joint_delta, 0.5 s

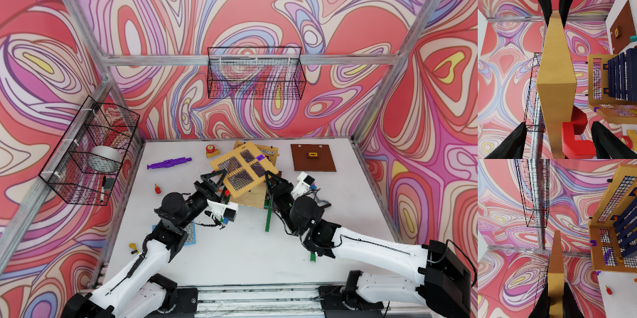R joints 56 72 40 33 33 85, 297 -33 311, 93 38 3, 5 -5 -100, 12. L joints -25 56 27 33 20 89, 293 107 302, 72 -69 7, 6 -5 -100, 64. Camera -119 63 905, 63 -1 -77, -2 -100 -1

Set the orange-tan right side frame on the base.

R500500500499500499488 L500500500501500499436
